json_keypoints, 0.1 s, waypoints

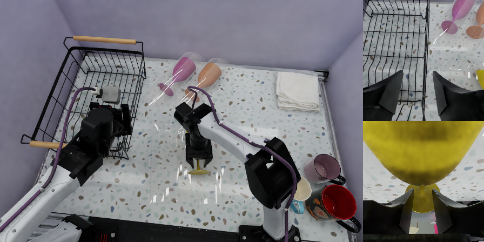R 236 -71 51, -11 -4 -99, 3 -100 4, 37. L 347 192 204, 89 -3 -45, -4 -100 -1, 55. Camera 5 -14 867, 44 1 -90, 1 -100 0
{"right": {"points": [249.1, -65.9, 169.8, 235.0, -42.4, 49.5, 236.5, -99.4, 51.7]}, "left": {"points": [240.1, 195.7, 258.1, 345.7, 154.3, 203.7, 348.6, 229.7, 204.4]}}

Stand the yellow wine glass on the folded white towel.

{"right": {"points": [252.2, -67.1, 160.5, 238.4, -40.3, 41.0, 240.0, -96.7, 41.5]}, "left": {"points": [240.2, 194.9, 258.2, 345.8, 153.8, 203.3, 348.6, 229.7, 204.5]}}
